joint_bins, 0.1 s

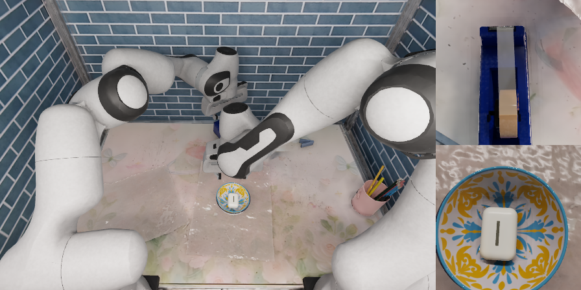R joints 4 15 33 -140 -8 147 -93, 355 -6 126, -12 -1 -99, -3 100 -1, 76. L joints 8 53 -43 -83 41 122 148, 659 17 146, 2 0 -100, -53 85 -1, 78. Camera -142 41 863, 65 0 -76, 1 -100 0

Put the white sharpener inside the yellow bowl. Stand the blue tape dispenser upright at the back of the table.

done
